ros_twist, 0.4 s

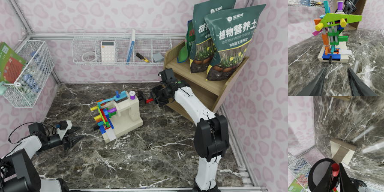R 436 -95 181, 35 51 -79, -72 -39 -58, 16. L 272 270 130, 51 -80 -30, -84 -54 -1, 49. Camera -122 -55 879, 64 0 -77, -1 -100 -1

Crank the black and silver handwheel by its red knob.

right_twist: {linear: {x: -0.012, y: -0.012, z: -0.029}, angular: {x: -0.01, y: 0.00, z: -0.02}}
right_gripper: {position: 0.009}
left_twist: {linear: {x: 0.000, y: 0.000, z: 0.000}, angular: {x: 0.00, y: 0.00, z: 0.00}}
left_gripper: {position: 0.050}
